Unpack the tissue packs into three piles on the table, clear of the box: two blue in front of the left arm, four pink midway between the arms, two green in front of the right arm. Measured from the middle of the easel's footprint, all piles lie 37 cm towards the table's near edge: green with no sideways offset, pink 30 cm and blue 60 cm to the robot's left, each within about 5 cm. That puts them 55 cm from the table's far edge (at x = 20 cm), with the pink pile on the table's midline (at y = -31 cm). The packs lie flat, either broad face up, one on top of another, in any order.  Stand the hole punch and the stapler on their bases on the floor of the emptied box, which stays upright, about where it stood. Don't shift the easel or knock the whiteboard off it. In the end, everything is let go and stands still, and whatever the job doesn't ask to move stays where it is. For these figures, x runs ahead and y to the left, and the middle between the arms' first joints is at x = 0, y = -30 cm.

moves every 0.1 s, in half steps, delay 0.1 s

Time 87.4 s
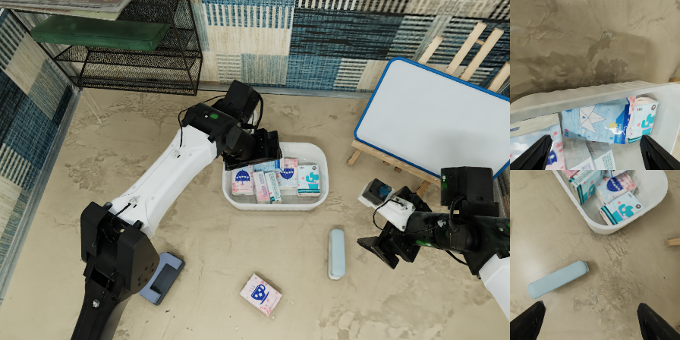C565 R561659294454582532557500582091 L509674338543589516590456499083

L507432511515500488500
L505456508509500493500
L502490504
L500512500
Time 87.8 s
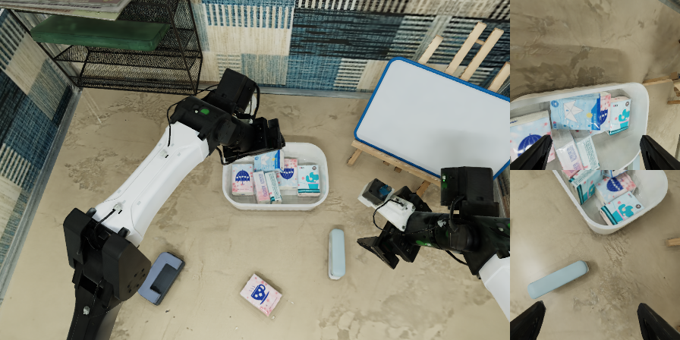C565 R561659294454582532557500582091 L510663340549584523587451496083

L500514500
L500514500
L500514500
L500514500
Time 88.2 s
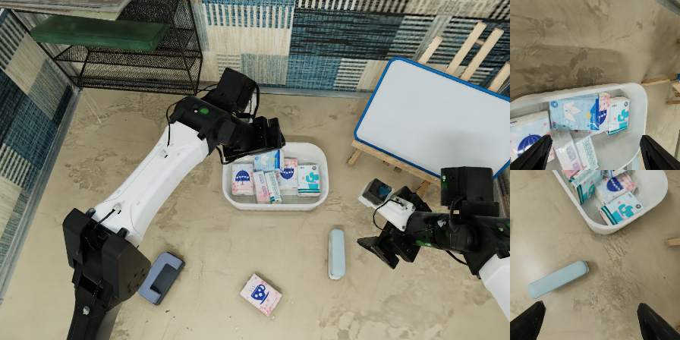C565 R561659294454582532557500582091 L511662340549584524587450495083

L498518498
L498520496
L498522496
L498520496
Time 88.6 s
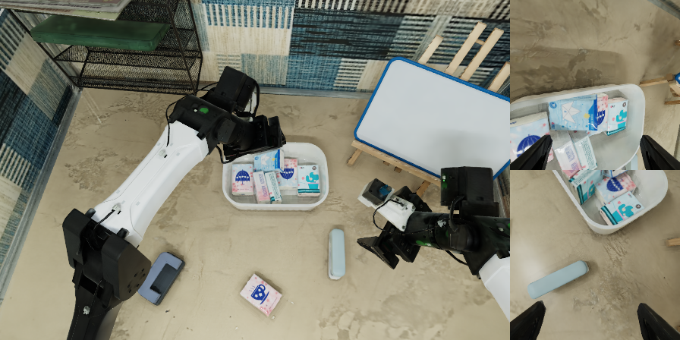C565 R561659294454582532557500582091 L511662341549584524587450495083

L498514496
L498504498
hold
hold
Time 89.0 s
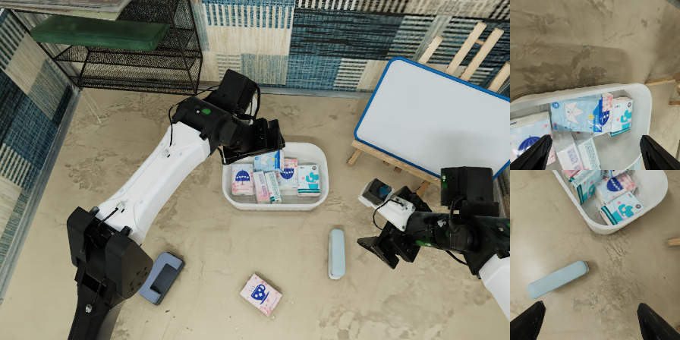C565 R561659294454582532557500582091 L510664340548585522587451496083

L496500496506498503504
L493502493511496507500
L491496491515494510509
L494462503527492509507
L508444515530494503500
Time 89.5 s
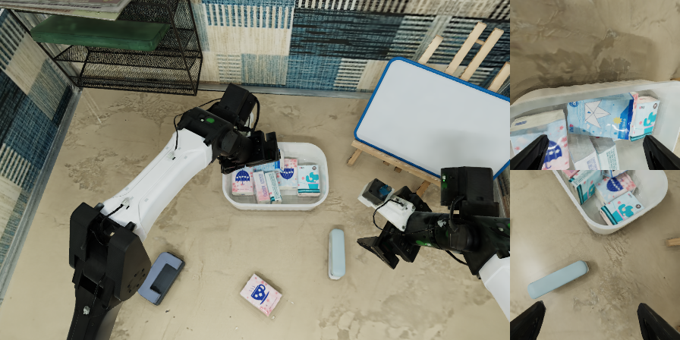C565 R561659294454582532557500582091 L507675337541589520591458500092

L518448520528496497500
L523468524524498495500
L518490520516498496500
L518500516514498497500
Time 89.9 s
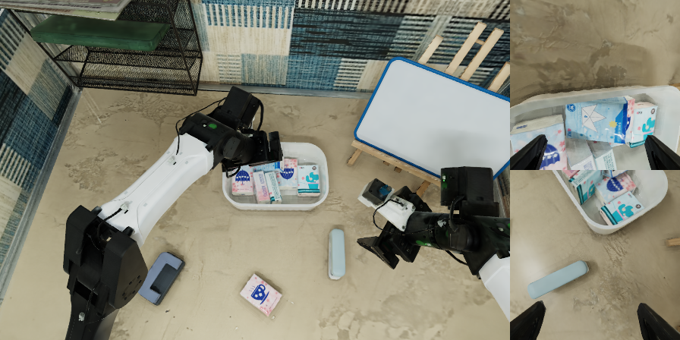C565 R561659294454582532557500582091 L508673339540587527591459498092

L522508516512500497500
L522522514508500499500
L522528514508500499500
L521536512
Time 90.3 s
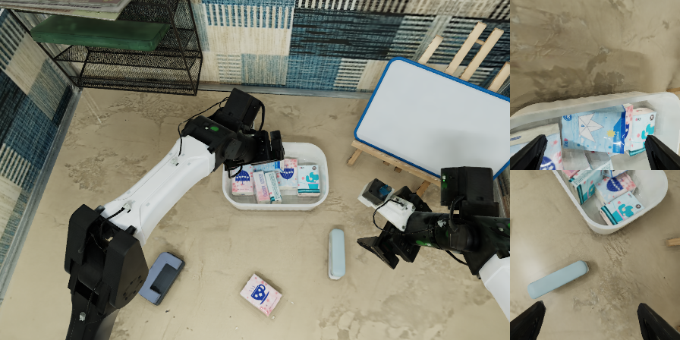C565 R561659294454582532557500582091 L510675341542586530590457497092

L519532512
L519528510
L515520506
L517514506
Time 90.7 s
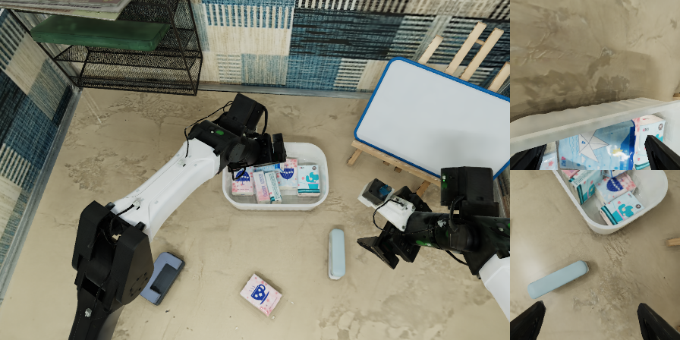C565 R561659294454582532557500582091 L511679342542586530590457497092

L521514504
L524514503
L529510505
L527504505
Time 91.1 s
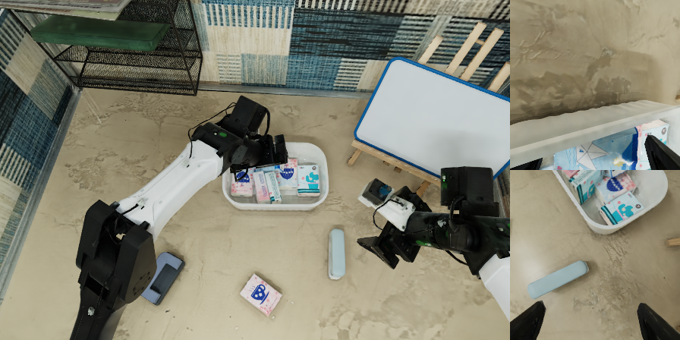C565 R561659294454582532557500582091 L512680342542586531590457496092

L520500502
L514500499
L510498501
L510498501
